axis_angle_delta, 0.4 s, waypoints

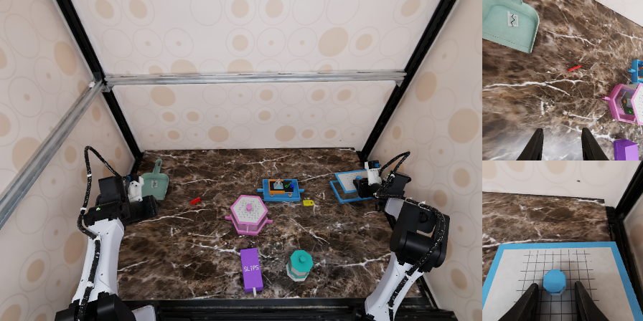R 527 -445 85, 85 17 -51, 18 -98 -2, 37. L 320 343 199, 60 -21 -77, 14 -92 37, 36. Camera -109 38 907, 67 2 -74, 2 -100 -1

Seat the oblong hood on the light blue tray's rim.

right position: 0.8 0.1 0.4; rotation: -0.27 -0.81 -0.53 1.1; gripper: 3.8
left position: 0.0 0.0 0.0; rotation: 0.32 -0.95 0.00 0.1; gripper: 3.6
